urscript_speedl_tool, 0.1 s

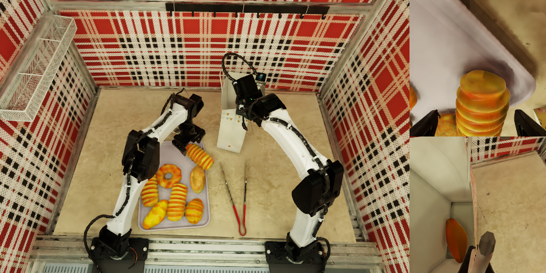R 182 709 573, 21 72 66, 96 0 -30, 2. L -48 916 521, 11 98 -14, 70 2 72, 82. Camera 970, 1 85 53, 100 -1 0

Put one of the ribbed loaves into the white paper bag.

speedl(in_tool([0.000, 0.000, 0.000, 0.00, 0.00, 0.00]), a=5) # right
rq_move(255) # right
speedl(in_tool([0.006, 0.008, 0.029, -0.04, -0.03, 0.02]), a=5) # left
rq_move(32) # left
